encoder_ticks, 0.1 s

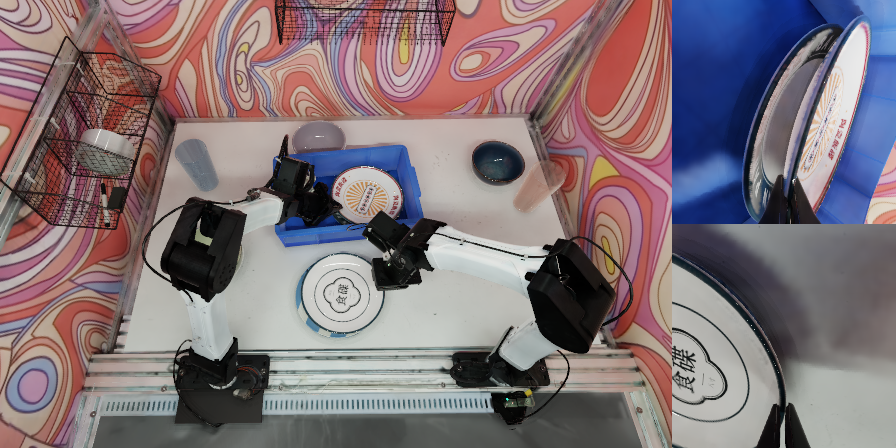R joints 49 94 58 -47 -6 42, 184 -61 51, 0 18 -98, 13 -98 -18, 3. L joints -22 111 63 -3 31 -58, 396 49 52, 30 -68 -67, 29 -60 74, 5. Camera -113 47 896, 48 1 -88, -1 -100 -1
2610,3117,2709,1517,1976,2526,3,1797,3315,2768,2010,2401,1390,5

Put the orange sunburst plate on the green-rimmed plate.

2610,3117,2709,1517,1976,2526,2,1798,3315,2772,1989,2395,1388,0
